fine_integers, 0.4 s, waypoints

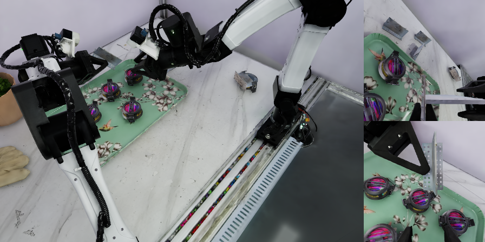R 393 -86 155, 83 37 -42, 50 -83 24, 33. L 480 -28 150, -3 -95 -31, -67 -20 71, 2. Camera -127 331 648, 43 -51 -75, -76 -65 1
39294,-8605,15525,-24244,-8742,-16443,3338,47979,-2805,15018,17719,-7121,4733,223

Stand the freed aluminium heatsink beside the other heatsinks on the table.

41571,-7281,18684,-22993,-8551,-17750,3224,47890,-2784,14968,17763,-7196,4799,0
